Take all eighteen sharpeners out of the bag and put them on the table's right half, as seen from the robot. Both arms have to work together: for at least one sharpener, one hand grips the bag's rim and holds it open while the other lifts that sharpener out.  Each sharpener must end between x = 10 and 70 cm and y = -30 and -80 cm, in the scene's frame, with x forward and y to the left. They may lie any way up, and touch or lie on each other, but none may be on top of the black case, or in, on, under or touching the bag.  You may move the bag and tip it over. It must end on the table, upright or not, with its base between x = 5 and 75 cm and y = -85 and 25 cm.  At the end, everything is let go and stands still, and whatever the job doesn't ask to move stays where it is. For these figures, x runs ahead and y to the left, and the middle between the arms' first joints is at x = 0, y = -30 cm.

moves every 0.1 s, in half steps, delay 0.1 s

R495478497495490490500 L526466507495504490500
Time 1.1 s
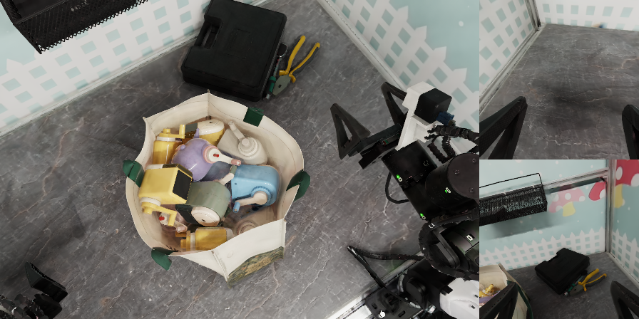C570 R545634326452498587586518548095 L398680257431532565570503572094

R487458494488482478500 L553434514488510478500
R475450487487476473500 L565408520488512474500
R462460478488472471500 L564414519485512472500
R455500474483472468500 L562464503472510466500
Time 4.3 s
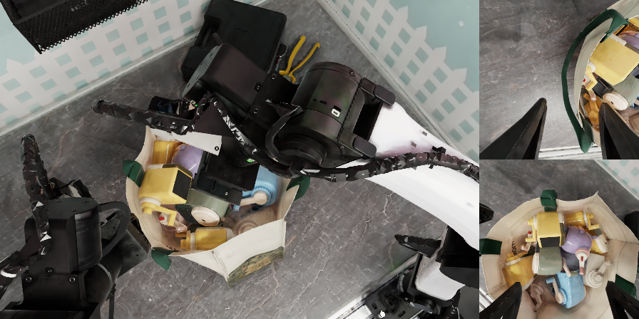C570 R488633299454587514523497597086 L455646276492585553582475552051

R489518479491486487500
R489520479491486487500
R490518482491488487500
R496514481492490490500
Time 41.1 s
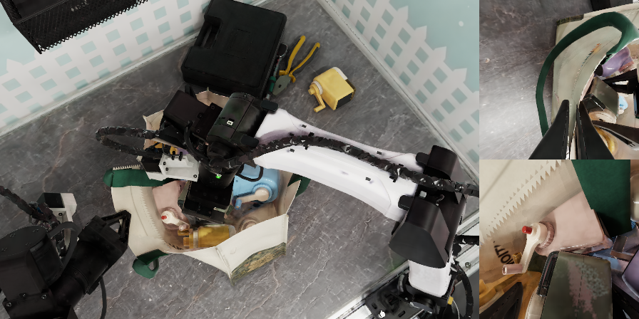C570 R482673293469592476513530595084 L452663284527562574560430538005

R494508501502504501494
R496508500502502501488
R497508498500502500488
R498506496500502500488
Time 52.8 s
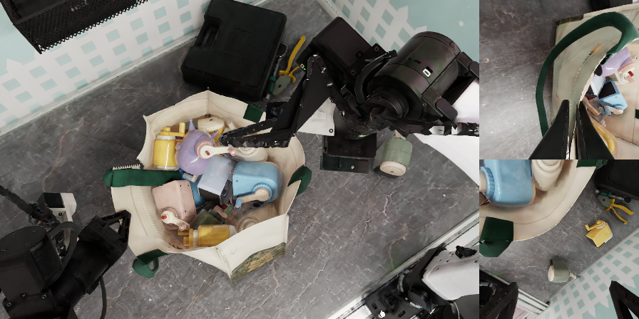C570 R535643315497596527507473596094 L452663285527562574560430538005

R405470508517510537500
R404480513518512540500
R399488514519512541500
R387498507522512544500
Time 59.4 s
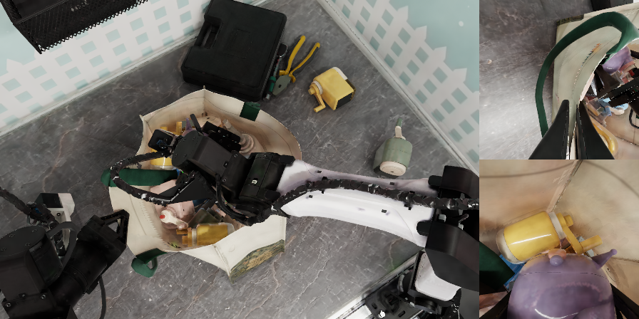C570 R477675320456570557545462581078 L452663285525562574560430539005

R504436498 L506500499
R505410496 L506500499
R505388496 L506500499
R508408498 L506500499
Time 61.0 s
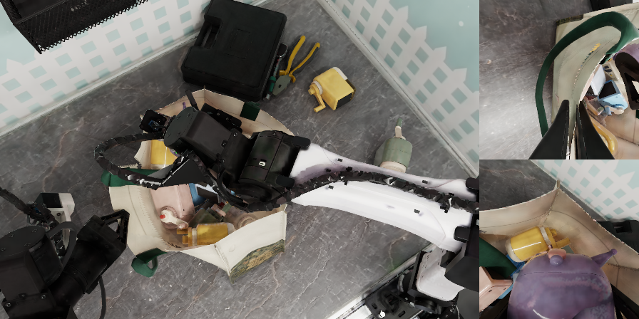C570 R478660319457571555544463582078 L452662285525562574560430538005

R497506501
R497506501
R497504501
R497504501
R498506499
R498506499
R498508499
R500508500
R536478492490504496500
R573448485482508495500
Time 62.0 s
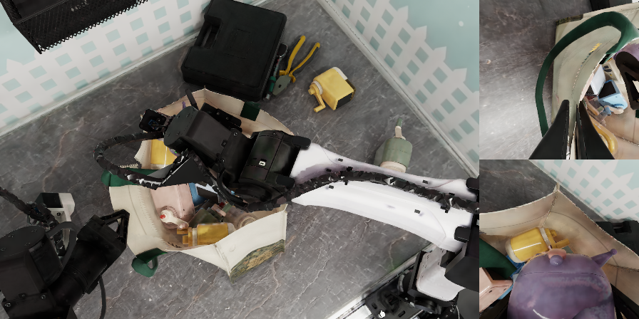C570 R478659319458572555544463582078 L452662285526562574560430538005

R606422482474510496500
R628394481471514501500
R623402485473512502500
R612430483471510498500
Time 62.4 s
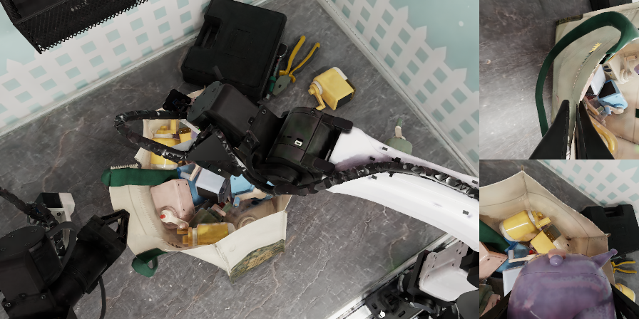C570 R494645320461577551550471582078 L452662285526562574560430538005

R602464481469506492500
R575490479473502490500
R575494486474502493500
R580488494474502496500
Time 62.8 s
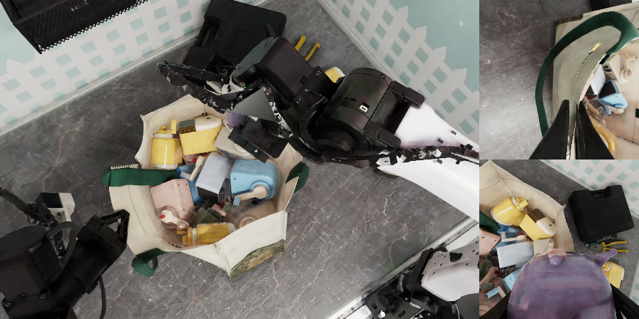C570 R505640321466583545553477582078 L452662285526562574560430538005

R591478506473504497500
R572476498479502499500
R567490495479498499500
R570510494476498497500
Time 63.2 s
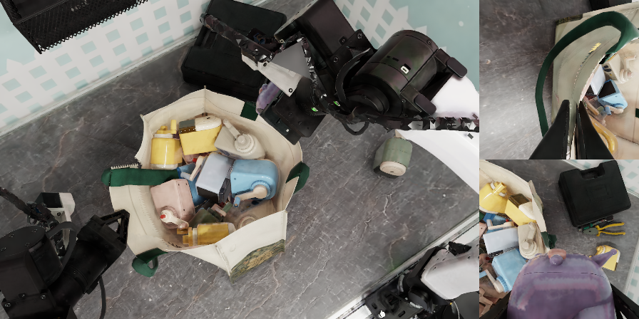C570 R517638326471587539559484579078 L452662285526562574560430538005

R579518502473498497500
R564514500479498499500
R555522499479496499500
R550534499477496499500
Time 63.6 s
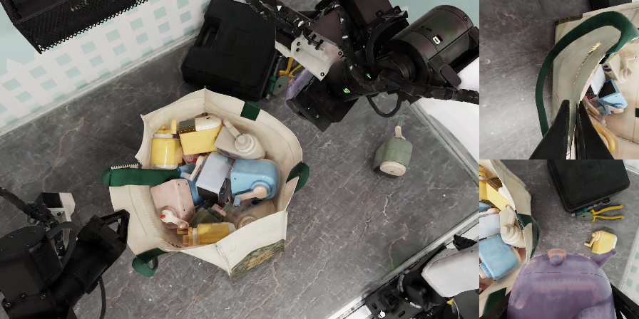C570 R529640331474591533563490577078 L452662285526562574560430538005

R559546504472498499500
R551546502475498498500
R546562498473496497500
R543570499471496498500
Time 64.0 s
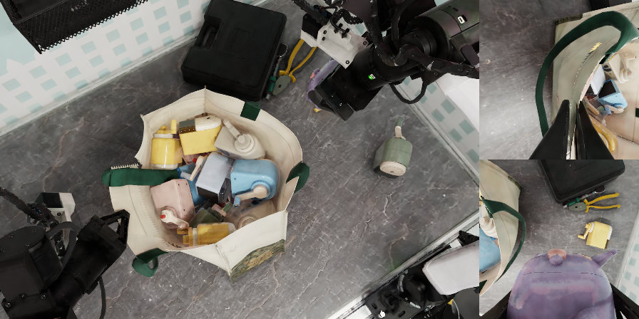C570 R540643335476593528566494575078 L452662285526562574560430538005

R550578503469496497500
R541564502473498497500
R539566501472498499500
R540566500473498502500
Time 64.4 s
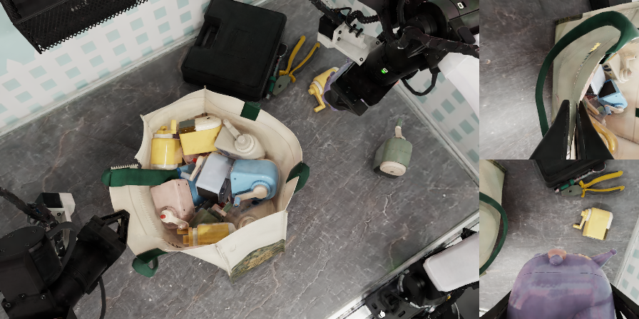C570 R548651339479596520568499574078 L452662285526562574560430538005

R548574502471498501500
R539566498474498500500
R532568499473498502500
R530572498473498502500
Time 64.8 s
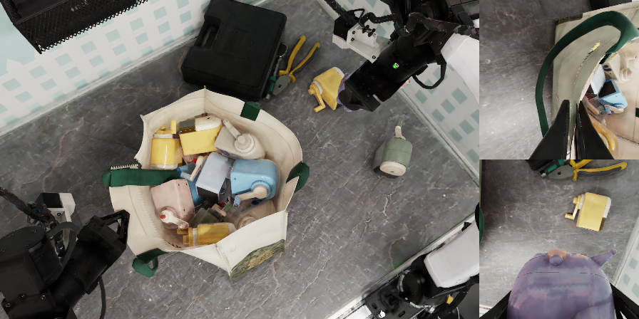C570 R556659343482597513570503571078 L452662285526562574560430538005

R538582500470500502500
R532570494473502502500
R520576487475502503500
R507584481473500505500
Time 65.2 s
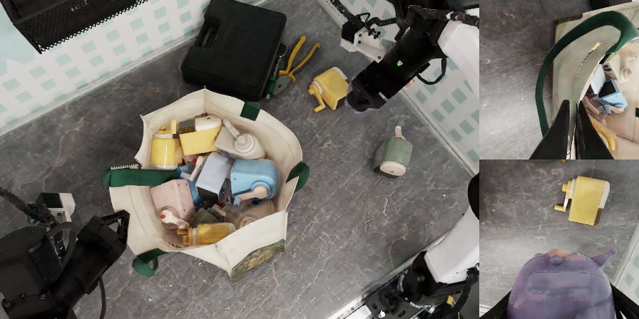C570 R562668347484599506572508569078 L452662285526562574560430538005

R506592480473500505500
R501604479476500504500
R501600477482500505500
R496580476487500506500
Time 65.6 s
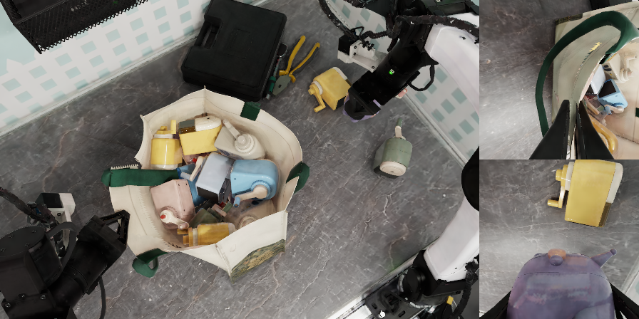C570 R564681347485599499573511567078 L452662285526562574560430538005

R494568480490498508500
R492560483491498506500
R493558477489498507500
R493554474487498506500
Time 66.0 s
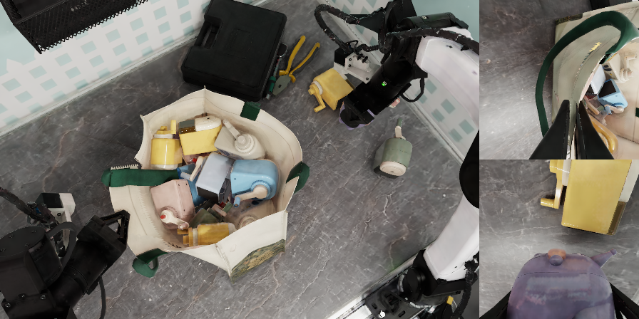C570 R564689348486599500573511567078 L452662284526562574560430538005

R494548472487498506500
R493538470486498508500
R494534468486498508500
R494534465486498508500
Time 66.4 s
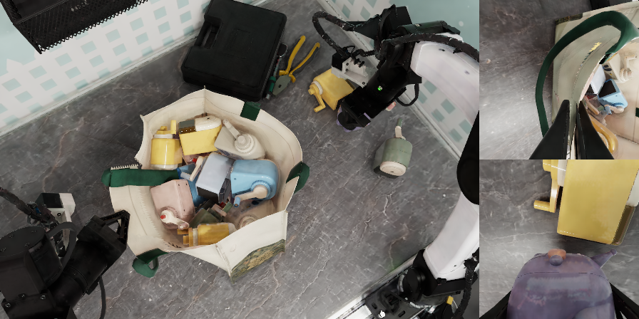C570 R564694349485599501573510568078 L452662284526562574560430538005

R495538464484498506500
R495540464484498506500
R495534464484498506500
R495530464484498506500
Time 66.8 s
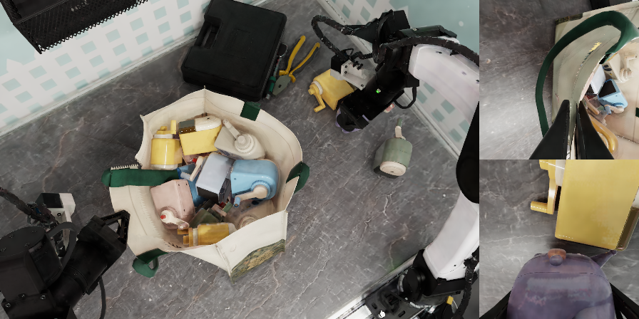C570 R564696349485599501573510568078 L452662284526562574560430538005

R495526464484498506500
R495524464484498506517
R494524461482498505517
R495524459481498507511
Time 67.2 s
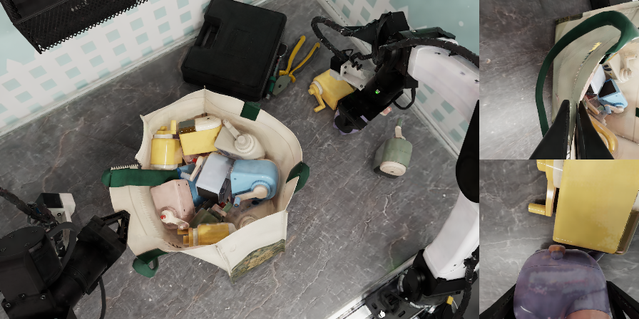C570 R564697350485599503573509568088 L452662284526562574560430538005

R496524457480498506500
R496524457480498506500
R497522460482500505500
R498514466486500503500
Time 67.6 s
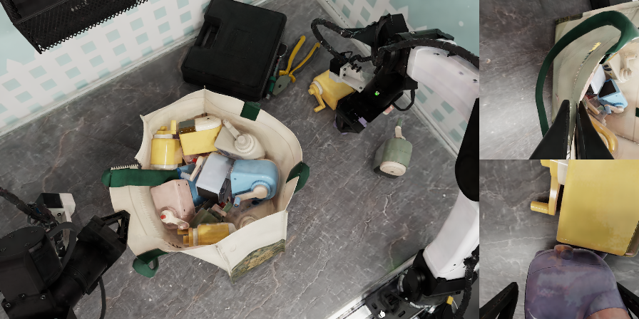C570 R563699347483599499573513568094 L452662284526562574560430538005

R498506477492500502500
R499500490
hold
hold
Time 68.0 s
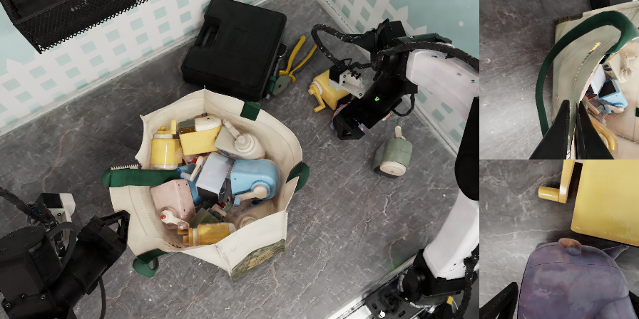C570 R563700344482598495572517567094 L452662284526562574560430538005

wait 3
R506452506
R512404507
R510360514511500498500
R505336515521500497500
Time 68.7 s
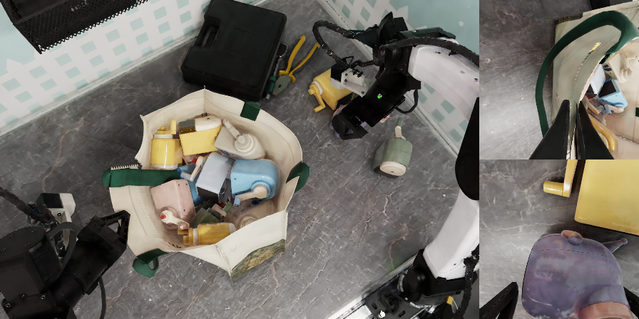C570 R564692345482598493573518566094 L452662284526562574560430538005

R486332496525504494500
R471338486523510493500
R446356473520520494500
R424372466519528496500
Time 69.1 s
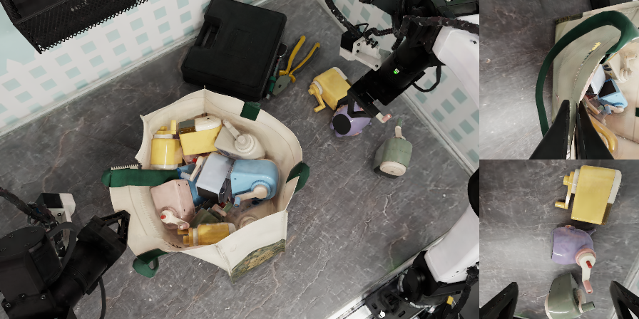C570 R559669345482598505574510567094 L452662284526562574560430538005

R413386457518536497500
R410392455520542498500
R420406461521544501500
R433420467521544501500
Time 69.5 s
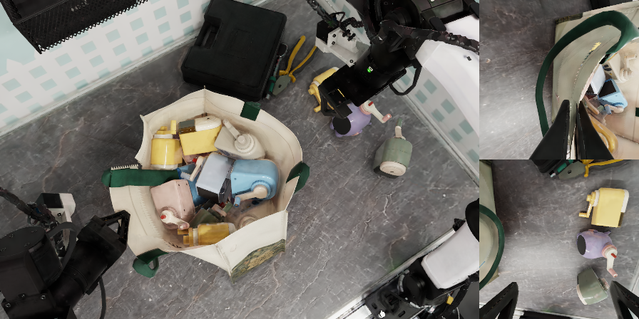C570 R544656337483598510579507561094 L452662284526562574560430538005

R443430474521542501500
R465442488521534501500
R461446487522532502500
R456446484524534503500
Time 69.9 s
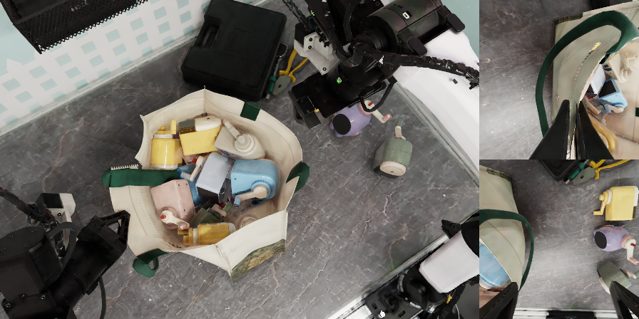C570 R534651330486598514586505551094 L452662284526562574560430538005

R441442477526534504500
R450446485525528506500
R454456487525532506500
R449468487524534503500
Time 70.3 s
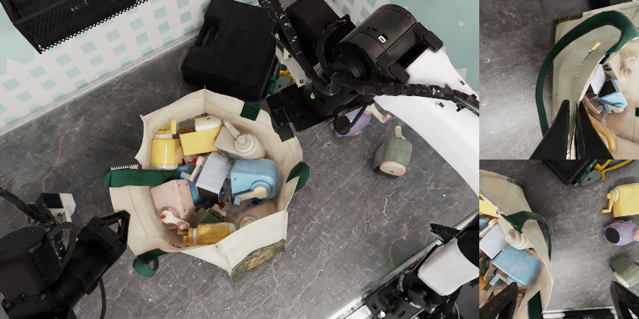C570 R524646323488597520590502543094 L452662284526562574560430538005

R438470482524536503500
R445474489521528504500
R449488491521532504500
R450498490522534502500
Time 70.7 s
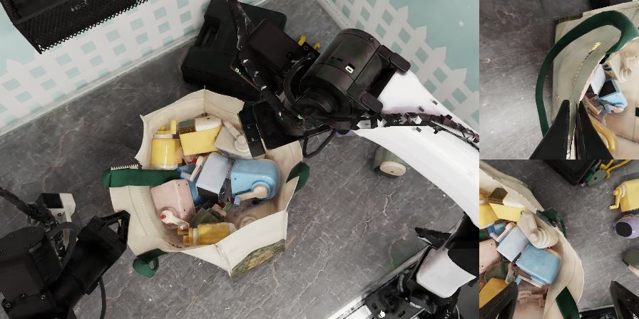C570 R515645316490596526594500535094 L452662284526562574560430538005

R438502482523536501500
R444498488521528504500
R455508488521532504500
R464516486519536503500
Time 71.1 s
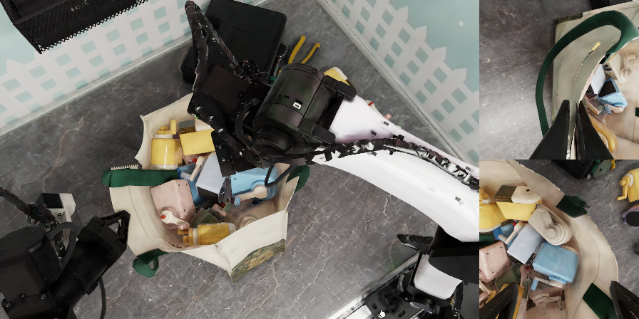C570 R507649309495595530596496526094 L452662284526562574560430538005

R462526481521538501500
R466526483517530499500
R484528488515528498500
R505522496515526498500
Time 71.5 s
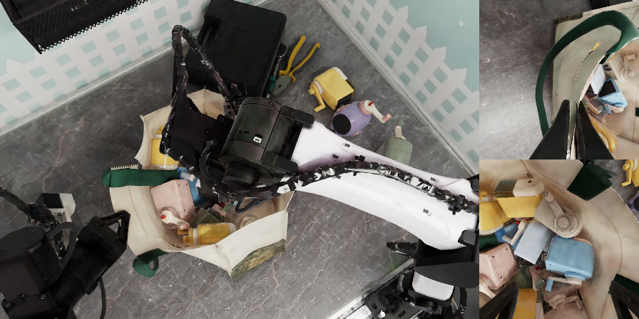C570 R502654303501595532599494514094 L452662284526562574560430538005

R511520498514524497500
R507512497514520500500
R500502500514516504500
R501500503514514504500
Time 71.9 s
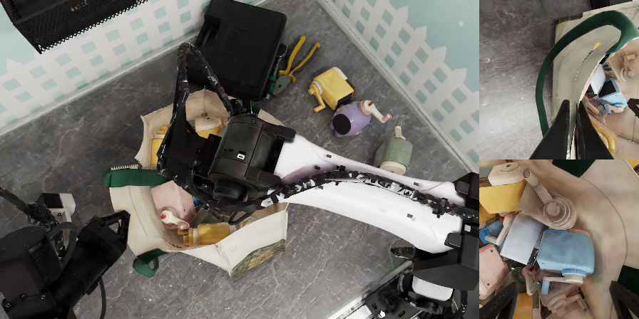C570 R504659300508595531599490505094 L452662284526562574560430538005

R500498504516512505500
R497496505516510505500
R497494505516508505500
R497490505516508505500
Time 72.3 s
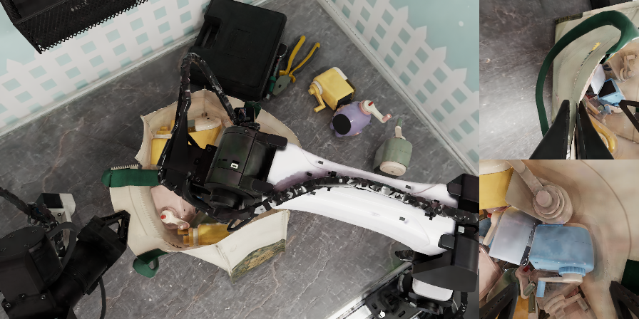C570 R505663298512595530599487501094 L452662284526562574560430538005

R497488508515508507500
R496484510516506508500
R494482513516504508500
R494478513516504508500
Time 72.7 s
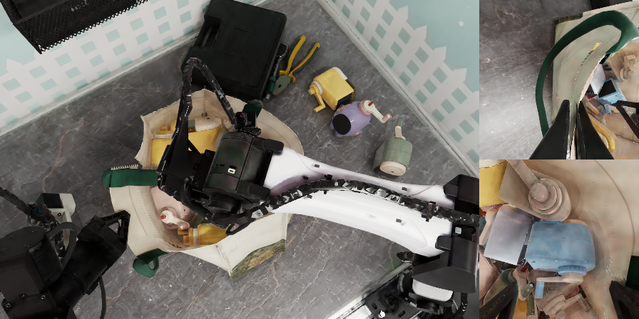C570 R506664297513595530599486499094 L452662284526562574560430538005

R493474515516504508500
R493474515516504508500
R494476513515502507500
R495478511510502506500
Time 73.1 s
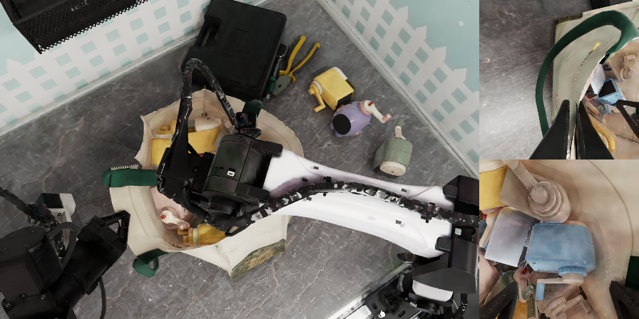C570 R505663298513593533599487498094 L452662284526562574560430538005

R495484508506500506500
R497490505
R496496502
R496498502
